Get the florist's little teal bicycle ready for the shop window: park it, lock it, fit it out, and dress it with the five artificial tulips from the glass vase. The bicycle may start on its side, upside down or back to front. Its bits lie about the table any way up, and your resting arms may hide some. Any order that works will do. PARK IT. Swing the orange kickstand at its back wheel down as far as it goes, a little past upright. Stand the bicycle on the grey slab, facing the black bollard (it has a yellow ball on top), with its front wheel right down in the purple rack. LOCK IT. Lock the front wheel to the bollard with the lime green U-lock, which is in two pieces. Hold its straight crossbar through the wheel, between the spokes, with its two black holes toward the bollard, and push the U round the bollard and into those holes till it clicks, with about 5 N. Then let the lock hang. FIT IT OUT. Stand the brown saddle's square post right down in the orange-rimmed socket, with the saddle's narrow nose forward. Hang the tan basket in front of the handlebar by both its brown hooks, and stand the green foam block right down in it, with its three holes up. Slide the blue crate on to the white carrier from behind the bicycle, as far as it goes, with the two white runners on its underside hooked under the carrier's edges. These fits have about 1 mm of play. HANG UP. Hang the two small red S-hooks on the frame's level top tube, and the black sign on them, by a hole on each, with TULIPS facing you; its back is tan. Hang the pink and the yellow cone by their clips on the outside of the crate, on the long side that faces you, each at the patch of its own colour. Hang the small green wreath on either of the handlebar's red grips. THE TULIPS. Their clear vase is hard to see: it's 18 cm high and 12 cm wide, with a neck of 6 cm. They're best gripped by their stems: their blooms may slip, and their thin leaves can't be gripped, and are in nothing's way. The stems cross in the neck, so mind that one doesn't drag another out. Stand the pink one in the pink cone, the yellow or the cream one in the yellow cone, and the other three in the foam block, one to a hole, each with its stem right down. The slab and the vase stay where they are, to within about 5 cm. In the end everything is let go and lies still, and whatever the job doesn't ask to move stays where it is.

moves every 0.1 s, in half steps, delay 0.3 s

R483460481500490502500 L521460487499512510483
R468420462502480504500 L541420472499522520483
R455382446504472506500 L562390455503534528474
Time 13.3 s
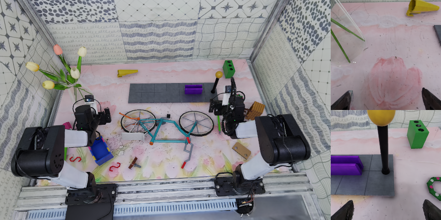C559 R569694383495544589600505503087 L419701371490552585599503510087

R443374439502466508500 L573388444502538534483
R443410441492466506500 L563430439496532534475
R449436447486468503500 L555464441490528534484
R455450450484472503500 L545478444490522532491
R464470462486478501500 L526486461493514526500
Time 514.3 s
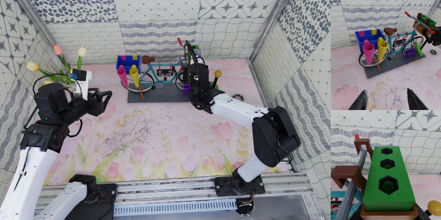C559 R533651400504525597600494497050 L448635350543537582590485460049

R496524496
R498526496
R498530496
R498530496
R498528494494498498490
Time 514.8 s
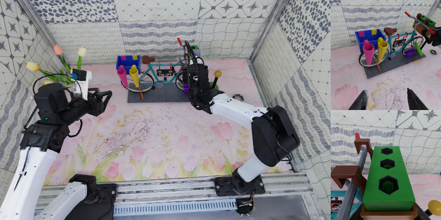C559 R532652400504525597600494497050 L448635350543537582590485460049

R498526494494498498490
R498526494494498498490
R498526494494498498490
R498526494494498498490
R498524494494496498490
R498522494494496498490
R498516496
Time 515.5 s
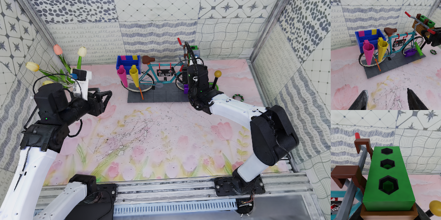C559 R532653401504524597600494497050 L448635350543537582590485460049

R498510496
R500510496
R502510498
R502508498
R502506498
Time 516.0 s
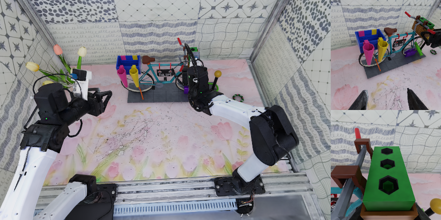C559 R532654400504525597600494498050 L448635350543537582590485460049

hold
R502496500
R502496500
R502496500
R502494500
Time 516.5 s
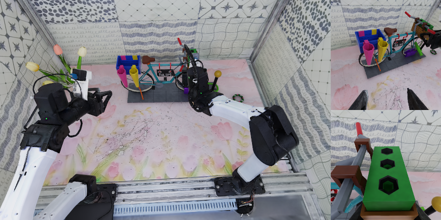C559 R532656400503527596600493499050 L448635350543537582590485460049

R502496500
R502494500
R500494502
R500494502
R498498502502502504490
R498502502502502508490
R496506502501500512490
R494510502501500514490
R496510502501500512490
R496508502501502510490
R498506502502502506490
R498506502
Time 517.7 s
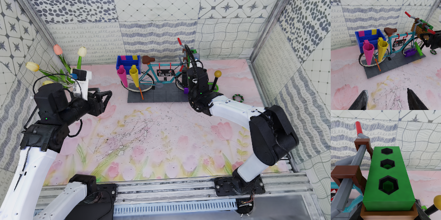C559 R532657399502528596600496499050 L448635350543537582590485460049

R498506502
R498506502
R498504502
R500504502
hold
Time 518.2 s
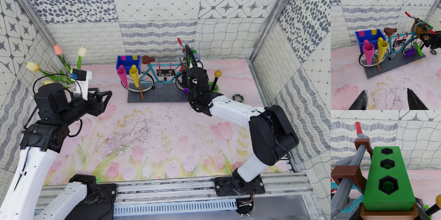C559 R531657399501527596600498499050 L448635350543537582590485460049

hold
hold
hold
R504502498
R506502498
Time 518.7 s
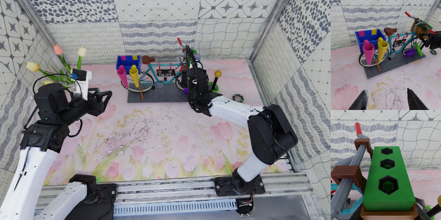C559 R531657400501527596600500499050 L448635350543537582590485460049

R506502498
R508502500
R510502501
R512502499
R514502499
R514502499
R514502499
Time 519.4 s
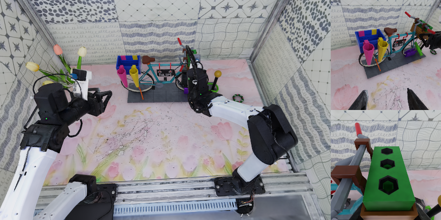C559 R531657400501526597600500499050 L448635350543537582590485460049

R514502499
R516502499
R518502499
R520502497
R522502497
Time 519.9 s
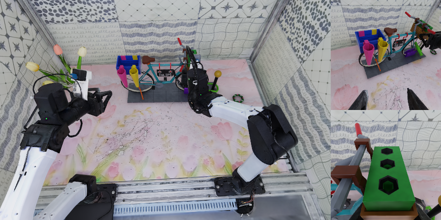C559 R531657400501526597600501499050 L448635350543537582590485460049

R520502497
R520502497
R520502497
R520502497
R520502497
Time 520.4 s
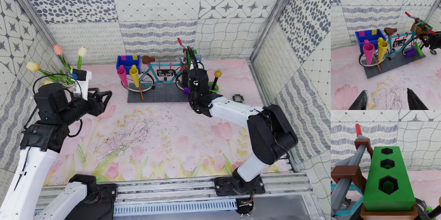C559 R531658400500525597600501499050 L448635350543537582590485460049

R518502497
R512500497
R506500496
R500498498
hold
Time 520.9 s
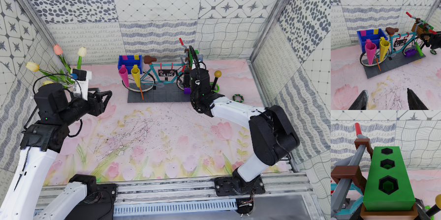C559 R534658400501526596600501499050 L448635350543537582590485460049

hold
hold
L505526512497492490485
L513552527493484480485
L511556529491482478491
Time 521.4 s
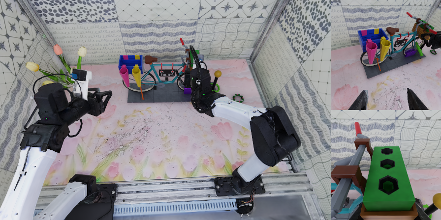C559 R534658400501527596600500499050 L448635350543537582590485460049

L512556535491476472484
L510548545496470468484
L508534536497476474491
L506536540495472472488
L506530542498468466488
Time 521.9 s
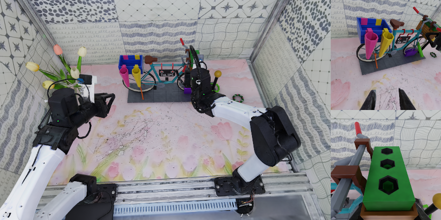C559 R534658400501527596600500499050 L451646353541539582591473467023

L512544545496466462487
L510554545492464460494
L508544544494462458500
L506532544496460456500
L504530544498460456500
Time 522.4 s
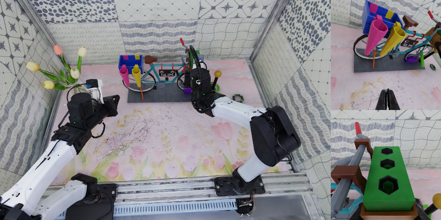C559 R534658400501527596600500499050 L455657359536539585588455484000

L502530542496460454500
L500536542494460456500
L500536542494460456500
L500542542494460456500
L498546542494462456500
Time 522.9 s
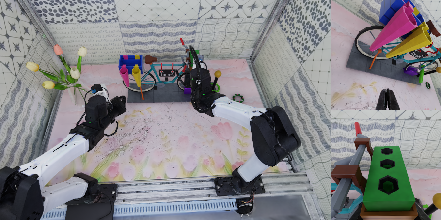C559 R534658400501527596600500499050 L458668367527539588576435506000

L498550542492462456500
L500552544492462454500
L504552548494464454500
L507548554496464454500
L509540559500464456500
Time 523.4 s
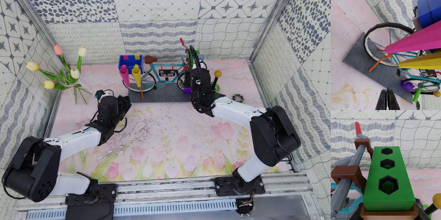C559 R534658400501527596600500499050 L459679375517541589554420526000

L509530557502468458500
L508524548502472464500
L504520540502476470500
L502516534503480476500
L501518526501484482500
